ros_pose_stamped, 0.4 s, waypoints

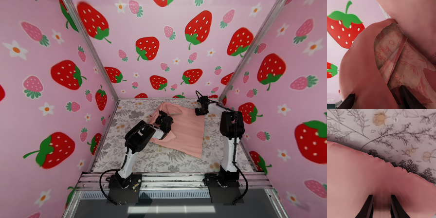R 527 -273 23, 39 3 -92, 7 -100 0, 25. L 466 108 116, 91 40 -11, -32 51 -80, 61. Camera -52 63 799, 64 0 -77, -1 -100 0
right_pose: {position: {x: 0.5265, y: -0.2733, z: 0.0231}, orientation: {x: -0.979, y: -0.035, z: -0.199, w: 0.009}}
right_gripper: {position: 0.0254}
left_pose: {position: {x: 0.4659, y: 0.1076, z: 0.1160}, orientation: {x: -0.465, y: 0.582, z: -0.171, w: 0.645}}
left_gripper: {position: 0.0610}

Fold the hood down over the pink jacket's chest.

right_pose: {position: {x: 0.5177, y: -0.2738, z: 0.0065}, orientation: {x: -0.983, y: -0.038, z: -0.178, w: 0.011}}
right_gripper: {position: 0.0277}
left_pose: {position: {x: 0.4648, y: 0.1092, z: 0.1129}, orientation: {x: -0.467, y: 0.584, z: -0.161, w: 0.644}}
left_gripper: {position: 0.0504}
